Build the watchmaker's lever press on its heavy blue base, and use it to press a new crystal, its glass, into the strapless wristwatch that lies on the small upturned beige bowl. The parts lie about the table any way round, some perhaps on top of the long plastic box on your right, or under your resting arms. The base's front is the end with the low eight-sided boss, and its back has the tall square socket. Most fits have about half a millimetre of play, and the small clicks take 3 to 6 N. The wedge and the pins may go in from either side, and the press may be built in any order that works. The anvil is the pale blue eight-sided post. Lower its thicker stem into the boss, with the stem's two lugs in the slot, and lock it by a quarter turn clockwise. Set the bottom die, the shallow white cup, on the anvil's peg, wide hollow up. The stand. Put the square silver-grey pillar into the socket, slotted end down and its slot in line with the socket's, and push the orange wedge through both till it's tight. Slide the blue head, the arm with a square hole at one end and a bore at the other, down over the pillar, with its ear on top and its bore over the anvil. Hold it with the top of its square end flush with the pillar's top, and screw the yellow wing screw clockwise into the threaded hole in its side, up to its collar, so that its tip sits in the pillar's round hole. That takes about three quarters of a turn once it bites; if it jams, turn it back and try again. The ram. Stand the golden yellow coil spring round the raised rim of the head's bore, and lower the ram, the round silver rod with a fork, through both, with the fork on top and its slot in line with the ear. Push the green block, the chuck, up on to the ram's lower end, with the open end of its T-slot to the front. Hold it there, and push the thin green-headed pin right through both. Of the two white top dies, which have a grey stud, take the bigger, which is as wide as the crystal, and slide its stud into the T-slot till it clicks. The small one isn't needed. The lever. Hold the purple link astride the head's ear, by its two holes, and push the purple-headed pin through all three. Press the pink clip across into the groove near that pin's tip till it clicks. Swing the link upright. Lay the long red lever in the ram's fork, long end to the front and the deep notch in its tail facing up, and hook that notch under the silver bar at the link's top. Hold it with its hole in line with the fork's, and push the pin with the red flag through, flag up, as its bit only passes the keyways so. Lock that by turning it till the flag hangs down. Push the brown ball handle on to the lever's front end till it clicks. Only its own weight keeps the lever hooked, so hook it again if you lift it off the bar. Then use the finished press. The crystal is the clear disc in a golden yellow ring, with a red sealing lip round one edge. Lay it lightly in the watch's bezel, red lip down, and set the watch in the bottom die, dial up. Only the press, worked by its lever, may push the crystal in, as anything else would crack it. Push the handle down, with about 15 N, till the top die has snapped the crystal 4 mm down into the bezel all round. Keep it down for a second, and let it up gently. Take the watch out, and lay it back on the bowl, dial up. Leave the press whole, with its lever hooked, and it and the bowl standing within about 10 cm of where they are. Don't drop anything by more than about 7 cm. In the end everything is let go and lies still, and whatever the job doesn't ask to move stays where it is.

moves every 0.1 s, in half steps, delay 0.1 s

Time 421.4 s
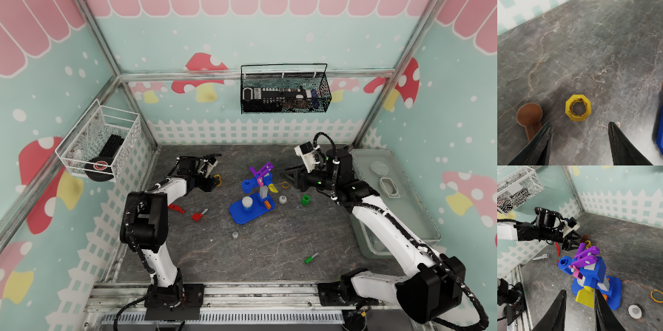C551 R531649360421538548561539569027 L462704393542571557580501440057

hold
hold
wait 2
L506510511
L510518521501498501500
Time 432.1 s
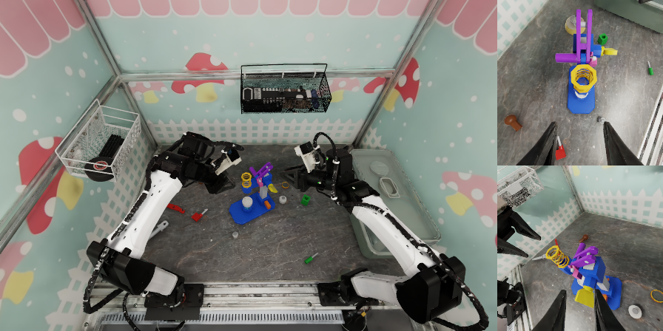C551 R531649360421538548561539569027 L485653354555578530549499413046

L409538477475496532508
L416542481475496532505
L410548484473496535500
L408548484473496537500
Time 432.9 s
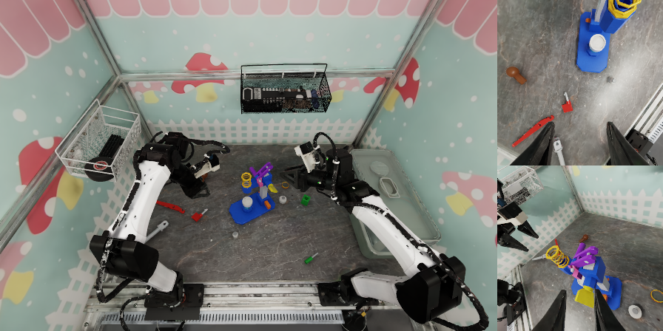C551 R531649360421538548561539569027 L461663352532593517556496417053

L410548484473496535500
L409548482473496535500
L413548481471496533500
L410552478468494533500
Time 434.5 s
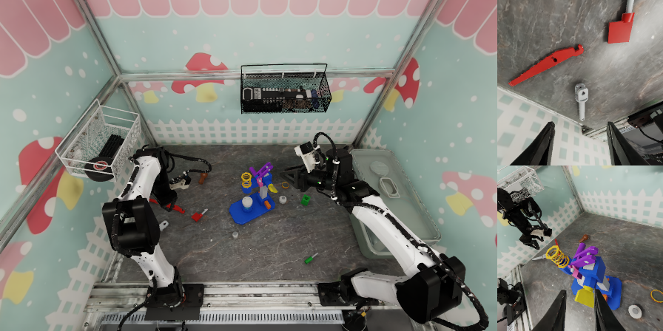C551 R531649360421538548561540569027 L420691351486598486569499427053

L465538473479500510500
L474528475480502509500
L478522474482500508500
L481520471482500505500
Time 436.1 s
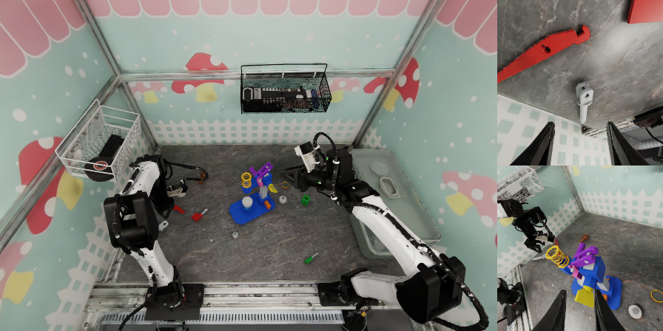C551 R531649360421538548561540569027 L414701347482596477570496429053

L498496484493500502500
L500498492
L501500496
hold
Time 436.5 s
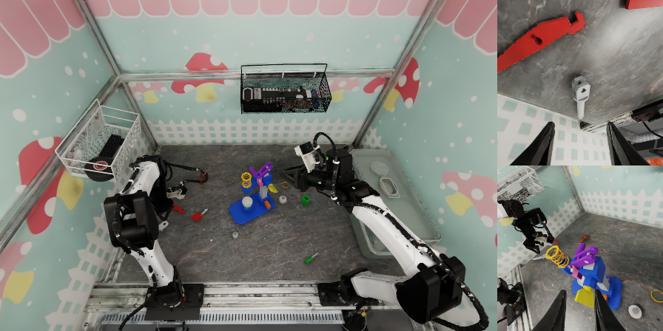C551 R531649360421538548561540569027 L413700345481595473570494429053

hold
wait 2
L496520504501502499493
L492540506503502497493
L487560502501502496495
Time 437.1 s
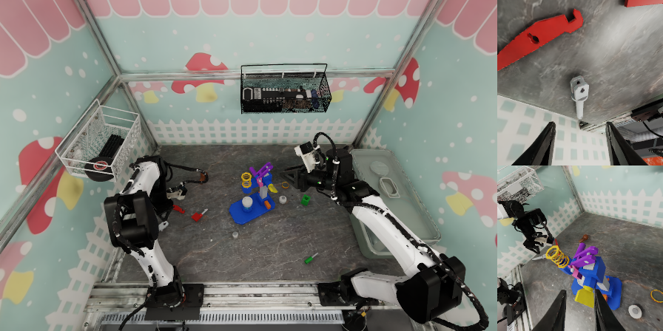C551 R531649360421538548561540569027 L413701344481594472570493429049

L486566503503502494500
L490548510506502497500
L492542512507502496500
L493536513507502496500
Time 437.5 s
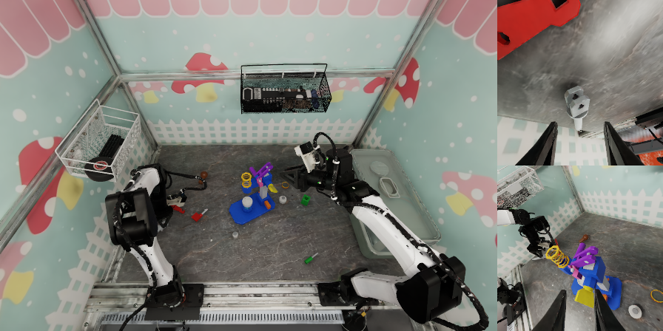C551 R531649360421538548561540569027 L411710341483593469570489429047

L493538507
L496528507
L499522507506500497500
L500518508
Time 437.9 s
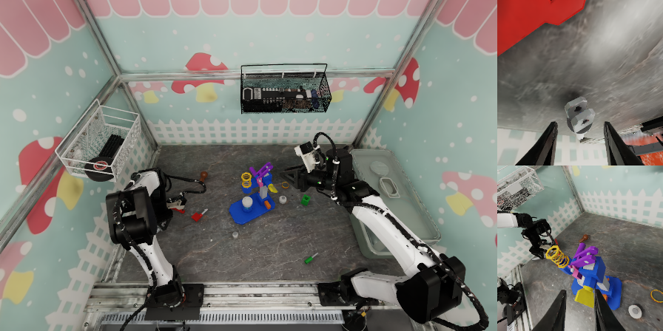C551 R531649360421538548561540569027 L410715341483594469569489429047

L500520506
L500520503503500497500
L500520503
L499520501501500496500
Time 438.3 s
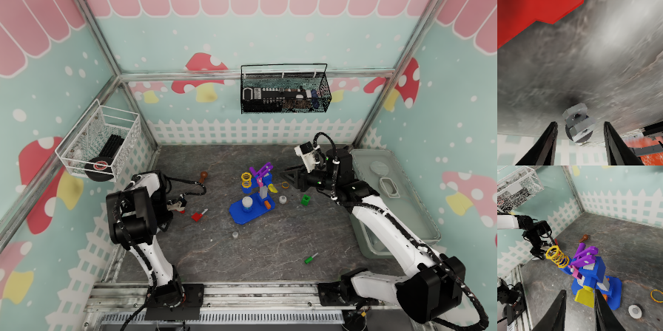C551 R531649360421538548561540569027 L410717340483594469569489429047

L499516501
L500510506
L502506507
L503506508
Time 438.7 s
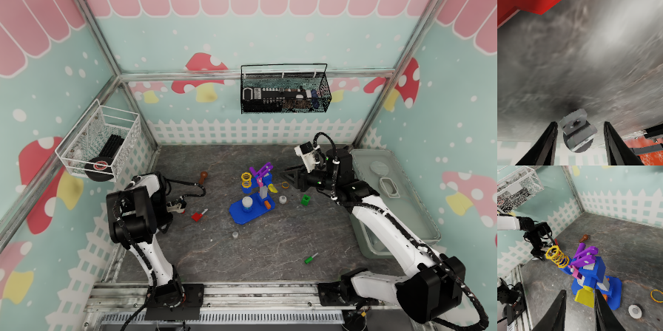C551 R531649360421538548561540569027 L410719339484593468570488429047

L504504507
L504504507
L503504506
L502502504
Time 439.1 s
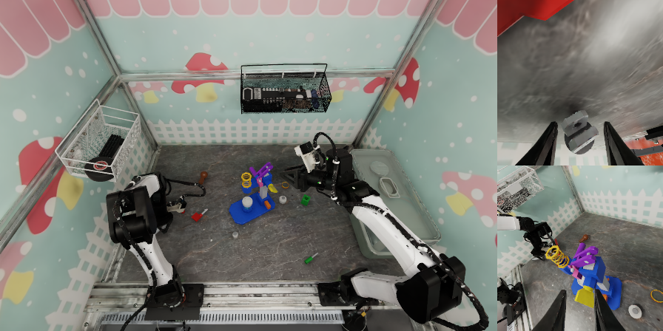C551 R531649360421538548561540569027 L410719339484594469569488429047

hold
hold
L500500500500498500472
L500500500499498501472
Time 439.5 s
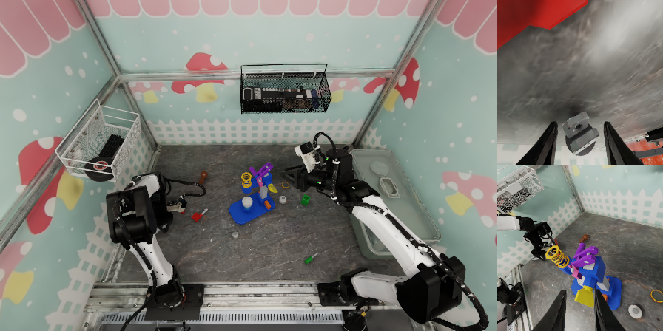C551 R531649360421538548561540569027 L410720340485594470569488429041

L500500500499500501485
L500500500499500501489
L500500500499500501489
L500500500500498500489
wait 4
L500480497
L501460493497500500490
L500454497503498503490
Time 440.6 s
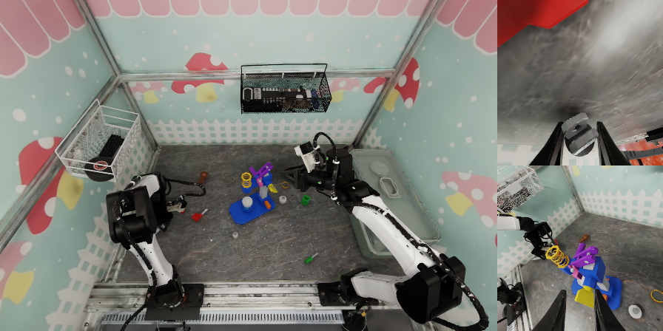C551 R531649360421538548561540569027 L410719339485594469569487429031

L497450506510496507490
L497454509516496512490
L496454510522494515490
L499456507526494516490
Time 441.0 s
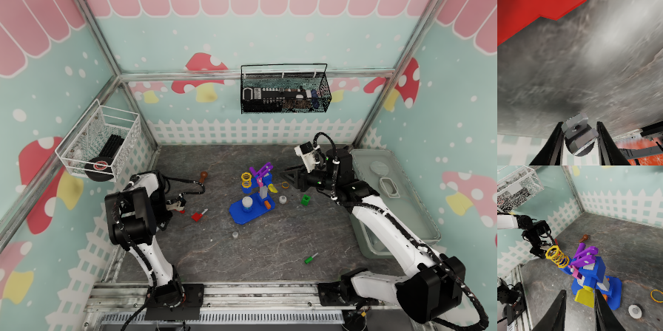C551 R531649360421538548561540569027 L410717340485594469571488431031

L502462504524494518490
L500462506526494519490
L500460511530492521490
L505452513536488523490
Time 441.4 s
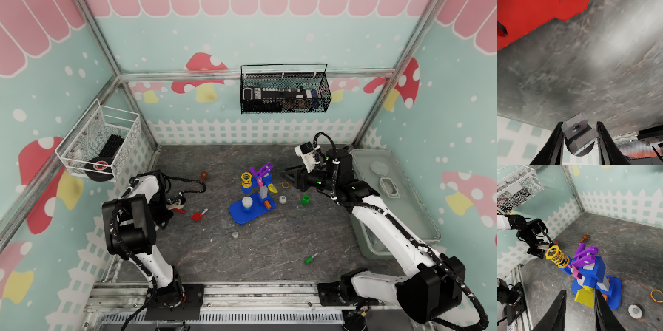C551 R531649360421538548561540569027 L411712340481596478574499433031

L509444514543486524490
L516432515549484524490
L520426516553480523490
L527418518556478520490
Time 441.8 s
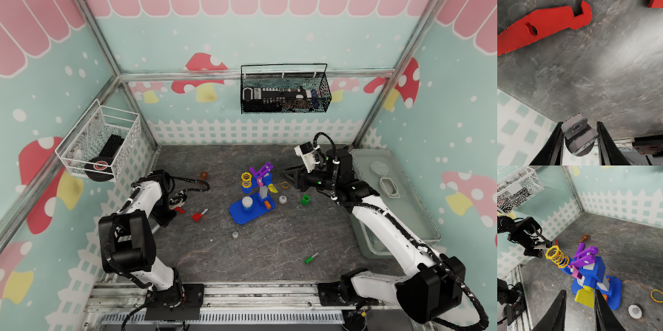C551 R531649360421538548561540569027 L414707340475596491577514437031

L533414518557478518490
L540410516558478514490
L541406515558476511490
L547402514558476506490
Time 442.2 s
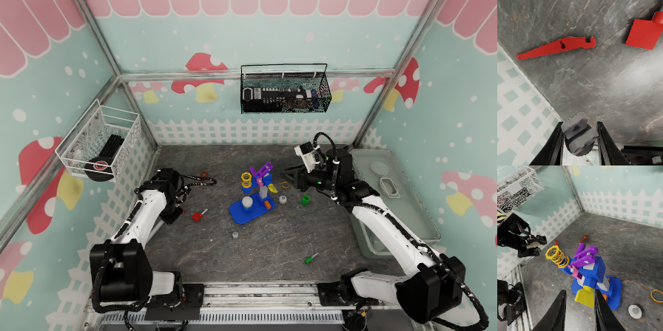C551 R531649360421538548561540569027 L423695342468594514579535450031

L548396516558474503490
L554384521561474500490
L556370528565474496490
L560362530566476491490
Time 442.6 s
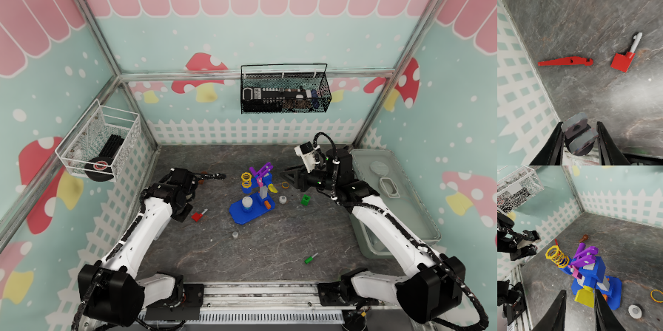C551 R531649360421538548561540569027 L434683344466588532582544464031

L561360528566476489490
L564360528563478486490
L564360528562480484490
L564362528558480480490
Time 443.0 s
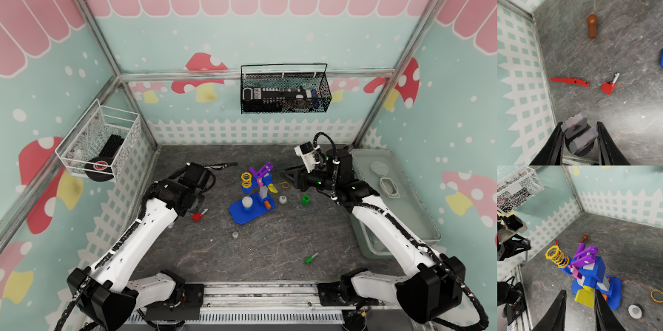C551 R531649360421538548561540569027 L447665348470580552586546479031

L566366530556482479490
L569366529553484476490
L569366529552486475490
L569366529550486473490
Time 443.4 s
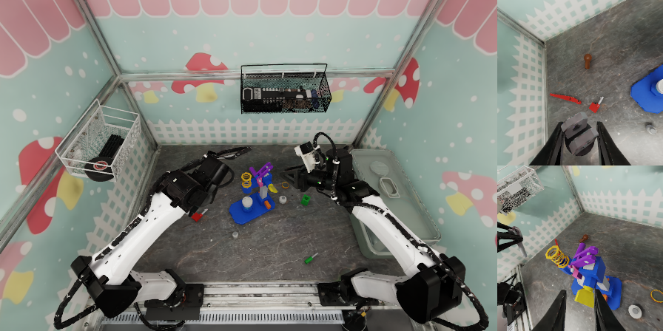C551 R531649360421538548561540569027 L462649352476571567591541490031

L570366528549488472490
L573366528546490469490
L574366529545492468490
L577366529544494465490
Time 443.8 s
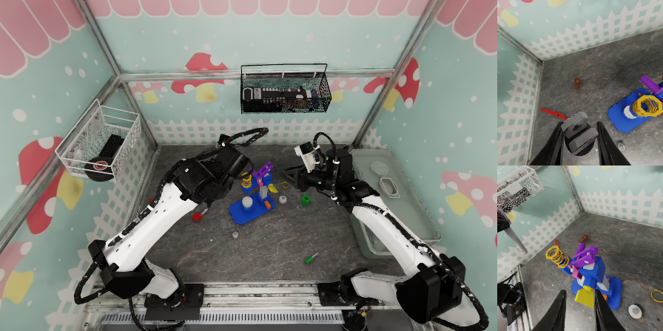C551 R531649360421538548561540569027 L475635356483562576595532495031

L581368531543494464490
L586370532544498459490
L591372535544500454490
L569404527541502457490
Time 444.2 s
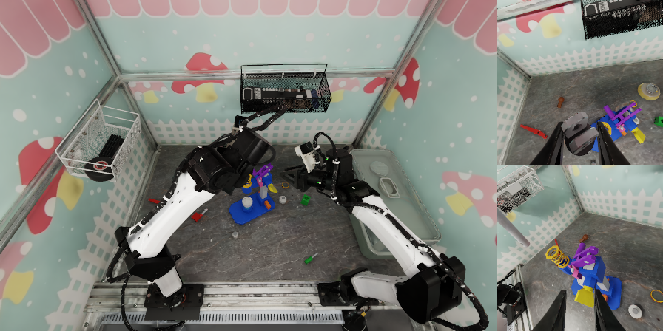C551 R531649360421538548561540569027 L494619361495551586599515497031

L550428520539504457490
L517462511530500468490
L499466501525498474490
L491446497525498474490
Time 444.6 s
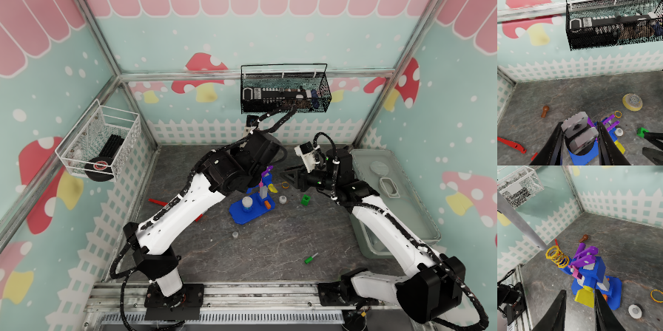C551 R531649360421538548561540569027 L503621365501546589600508495031

L489444495525498474490
L489450495522498477490
L489456495521498481490
L489454495521498481490
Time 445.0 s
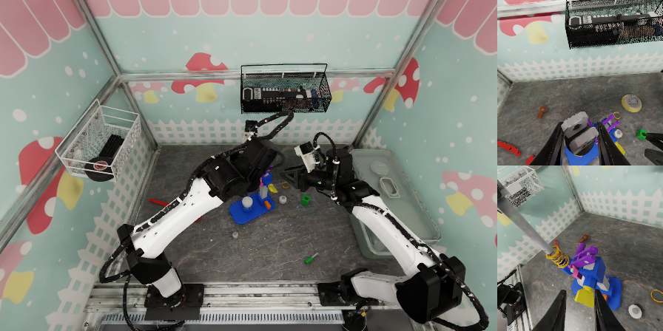C551 R531649360421538548561540569027 L503624365502544590600505495031

L489452495519498483490
L487450493519498483490
L486448495519498483490
L484450493518498484490
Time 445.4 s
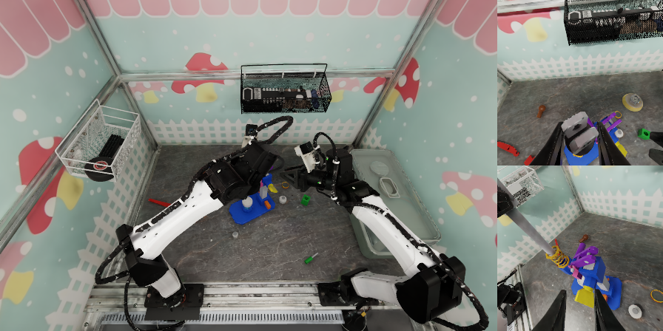C551 R531649360421538548561540569027 L503627365502544590600506495031

L486450495518498484490
L487444493518498484490
L489440495518498484490
L489438495518498484490
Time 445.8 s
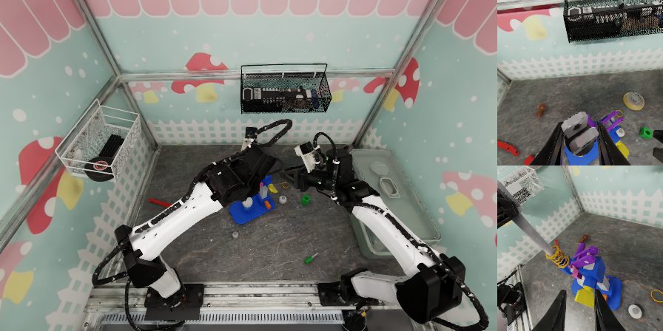C551 R531649360421538548561540569027 L502629365502544590600506495031

L489436495518498484490
L489436495518498484490
L487436496518498484490
L489440495518498484490
L491454497515498487490
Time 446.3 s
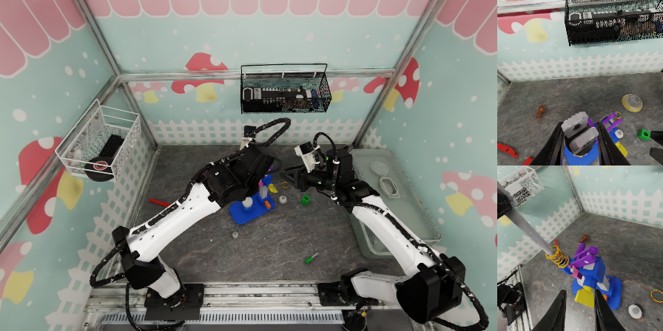C551 R531649360421538548561540569027 L502626364503542591600504495031

L497474500510498493490
L502498504
L506512506
L506516503
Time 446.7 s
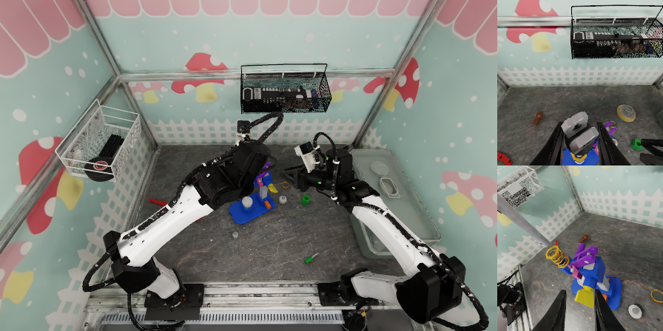C551 R531649360421538548561540569027 L500619364504535594600498496031

L506514503
L506512503
L506510503
L504508501
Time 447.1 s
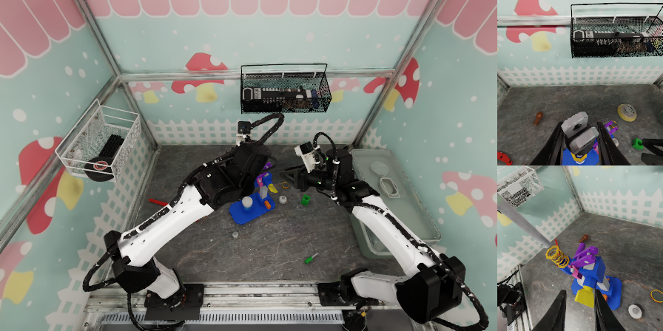C551 R531649360421538548561540569027 L500620364504536593600499496031

L501506501
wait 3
L499506499497502500490
L497510497
L497512497496502499490
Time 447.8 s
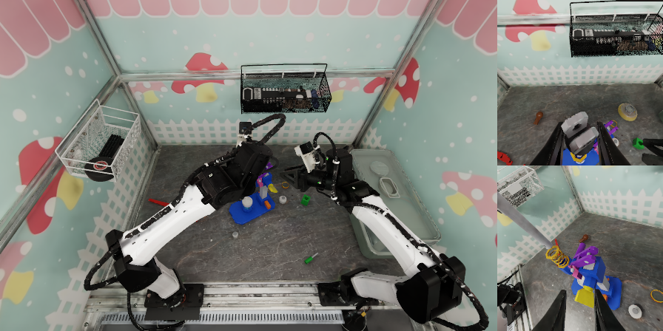C551 R531649360421538548561540569027 L501621364504536593600499496031

L496510496496504496490
L496506496498504493490
L496506496500502494490
L496502496503502491490
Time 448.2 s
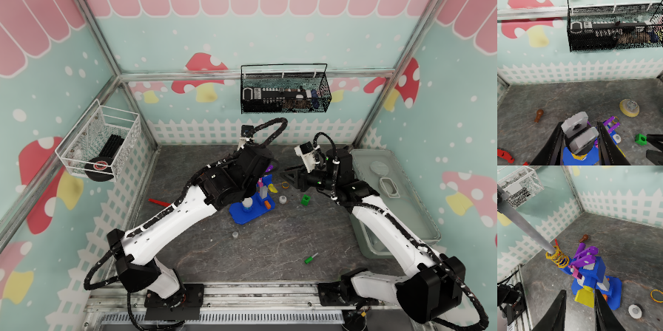C551 R531649360421538548561540569027 L501625364504539592600502495031

L494492497505500489490
L494494497507500487490
L494498497505500486490
L493502499505500486490
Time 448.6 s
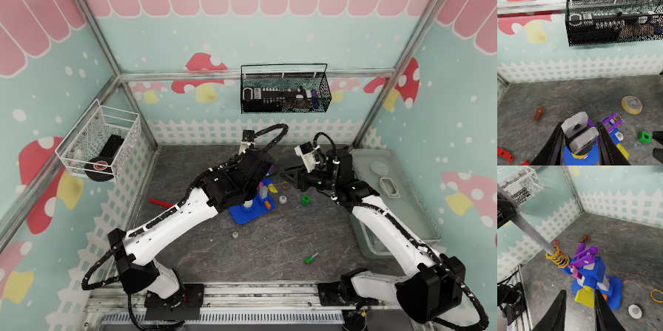C551 R531649360421538548561540569027 L502629364504540592600503495031

L493500499507500487490
L494494497507500487490
L496488496507500487490
L494484497505500486490
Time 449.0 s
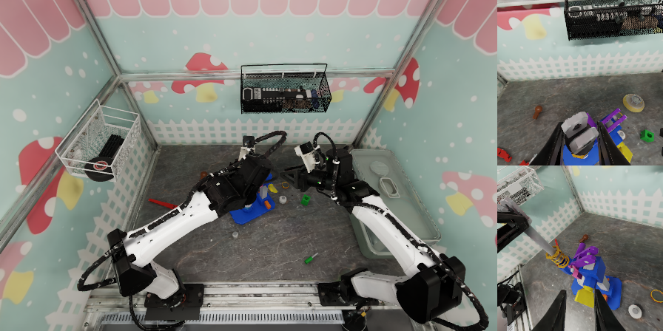C551 R531649360421538548561540569027 L502634364504540592600504495031

L491486497505500489490
L490490496504500490490
L490490496504500490490
L491486497504500490490
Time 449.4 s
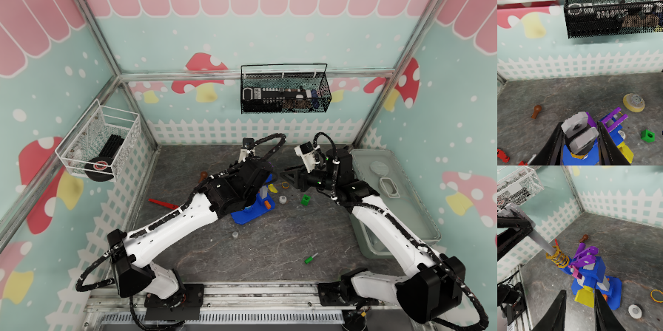C551 R531649360421538548561540569027 L501636364504539592600503495031

L493480496504500490490
L493480496504500490490
L493478496504500490490
L491480497504500490490
L491478497504500490490
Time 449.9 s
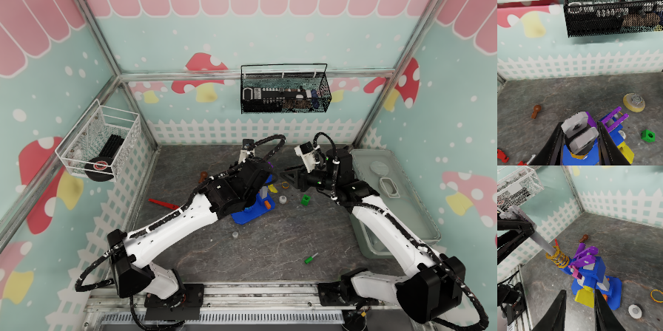C551 R531649360421538548561540569027 L501637364504539592600503495031

L494480497503500491490
L497486497501500493490
L500494500
hold
